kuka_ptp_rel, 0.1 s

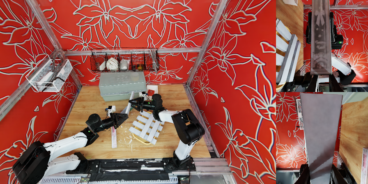R joints 23 98 46 51 -55 90, 336 -10 227, 21 98 -1, -3 0 -100, 32. L joints -37 67 22 45 32 -90, 227 19 233, 36 -93 -2, 1 -2 100, 16. Camera -134 -63 859, 67 0 -74, -3 -100 -3

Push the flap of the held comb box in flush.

R: PTP_REL {A1 0.01, A2 -0.05, A3 -0.02, A4 -0.08, A5 0.04, A6 0.00}
R: GRIP(25.3)
L: PTP_REL {A1 0.24, A2 0.15, A3 0.04, A4 0.14, A5 0.45, A6 0.01}
L: GRIP(15.1)
